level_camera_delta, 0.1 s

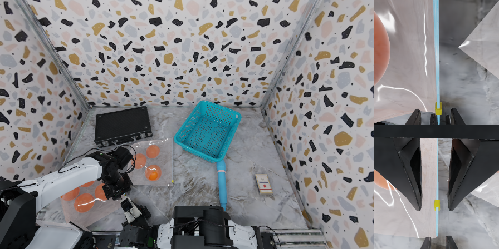R -225 767 194, -57 33 75, 79 -2 61, 14. L -254 749 228, 9 99 -13, 80 1 59, 26. Camera 792, 2 77 64, 100 -2 0

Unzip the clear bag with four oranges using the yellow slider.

R495498503500501501499 L503508500500499500499
